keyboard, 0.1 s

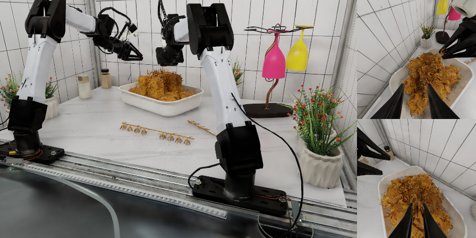R -55 195 1104, -25 53 81, 96 0 30, 17. L -170 177 1171, 86 45 22, 19 12 -97, 42. Camera 385, 0 37 93, 100 1 0

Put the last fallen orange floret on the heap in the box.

R> a1 f2 w2 x17
